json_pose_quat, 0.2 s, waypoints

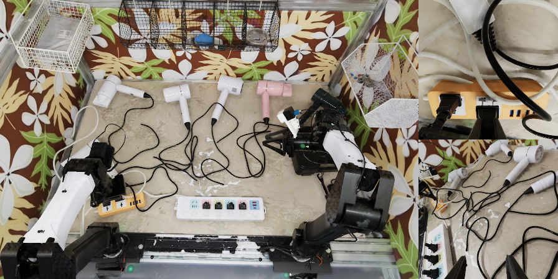R 317 -202 171, 25 89 -37, 80 -40 -44, 41. L 148 307 76, 3 1 -100, 30 -95 0, 14. Camera -119 -17 898, 52 2 -86, 2 -100 -1
{"right": {"position": [0.317, -0.202, 0.171], "rotation": [0.437, -0.762, -0.326, -0.348], "gripper": 0.041}, "left": {"position": [0.148, 0.307, 0.076], "rotation": [0.004, -0.988, -0.152, -0.018], "gripper": 0.014}}

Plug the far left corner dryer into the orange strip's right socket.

{"right": {"rotation": [0.437, -0.762, -0.327, -0.349], "gripper": 0.042}, "left": {"position": [0.149, 0.305, 0.075], "rotation": [0.008, -0.989, -0.147, -0.023], "gripper": 0.000}}
